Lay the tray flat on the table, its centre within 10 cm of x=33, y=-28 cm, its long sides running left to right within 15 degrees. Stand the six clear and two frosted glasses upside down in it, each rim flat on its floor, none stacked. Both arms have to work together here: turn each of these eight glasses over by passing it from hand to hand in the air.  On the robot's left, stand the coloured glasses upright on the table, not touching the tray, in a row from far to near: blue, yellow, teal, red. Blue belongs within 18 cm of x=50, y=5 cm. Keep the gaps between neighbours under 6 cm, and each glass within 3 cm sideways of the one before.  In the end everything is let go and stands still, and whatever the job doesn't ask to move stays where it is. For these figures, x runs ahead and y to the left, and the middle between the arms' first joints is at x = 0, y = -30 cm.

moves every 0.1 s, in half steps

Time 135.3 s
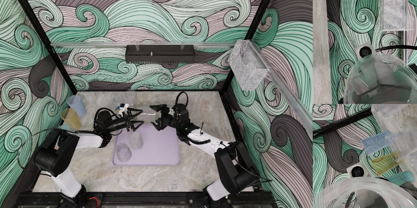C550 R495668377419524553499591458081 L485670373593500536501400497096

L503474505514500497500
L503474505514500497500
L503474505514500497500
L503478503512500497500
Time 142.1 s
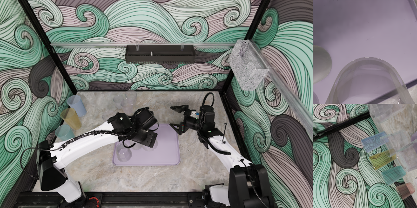C550 R521665371418524552500591458096 L492673343524591533592490461070

L470514489498496525490
L471512491497496521490
L471512493496496517490
L471510493496496516490
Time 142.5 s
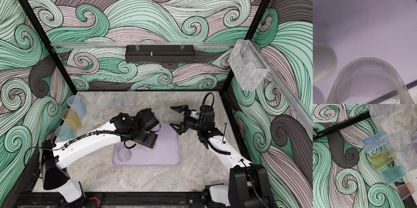C550 R521665371418524552500591458096 L492673342520592534592494461070

L473510492495496514490
L473510492497496513490
L478510493497496511490
L484508496498498507490
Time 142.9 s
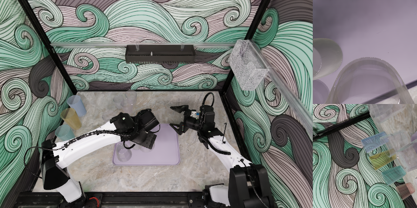C550 R521665371418524552500591458096 L490673341516593533593498462070

L491506496
L496504499
L498504499
hold
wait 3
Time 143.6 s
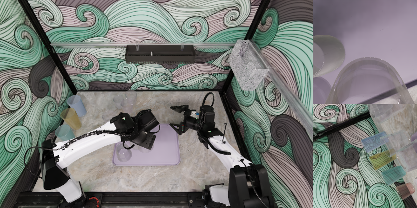C550 R521665371418524552500591458096 L489674341514593533593499462070

hold
hold
hold
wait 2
L501520498
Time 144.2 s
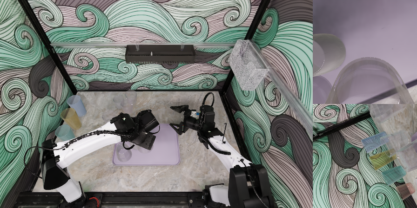C550 R521665371418524552500591458096 L488675341514594532593499462070

L501542496
L501564496
L508566500503500495490
L516546504506500490490
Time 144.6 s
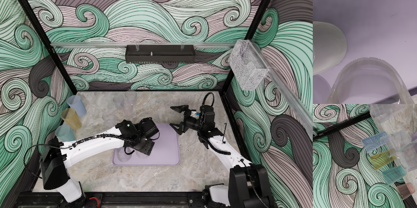C550 R521665371418524552500591458096 L486687339509595529593502462070

L518540508507500488490
L521536509507500488490
L518536508506500490490
L517530508506500490490
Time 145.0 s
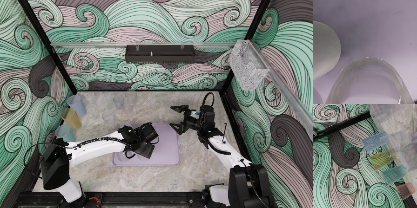C550 R521665371418524552500591458096 L487696340512595531593501463070

L516516506506500492490
L514516505505500495490
L512516505
L509520504
